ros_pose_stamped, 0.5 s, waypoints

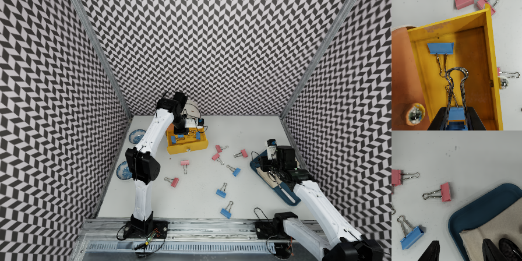R 295 -276 152, 70 7 -71, 10 -99 0, 46. L 418 126 222, 21 -25 -94, -98 -3 -21, 20. Camera -103 64 880, 63 1 -78, 1 -100 -1
right_pose: {position: {x: 0.2950, y: -0.2759, z: 0.1524}, orientation: {x: -0.923, y: -0.047, z: -0.381, w: 0.020}}
right_gripper: {position: 0.0462}
left_pose: {position: {x: 0.4184, y: 0.1260, z: 0.2224}, orientation: {x: 0.697, y: -0.698, z: 0.166, w: 0.014}}
left_gripper: {position: 0.0203}

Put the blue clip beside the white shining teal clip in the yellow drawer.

right_pose: {position: {x: 0.2949, y: -0.2759, z: 0.1524}, orientation: {x: -0.923, y: -0.047, z: -0.381, w: 0.020}}
right_gripper: {position: 0.0463}
left_pose: {position: {x: 0.4282, y: 0.1271, z: 0.2203}, orientation: {x: 0.695, y: -0.697, z: 0.178, w: 0.014}}
left_gripper: {position: 0.0050}
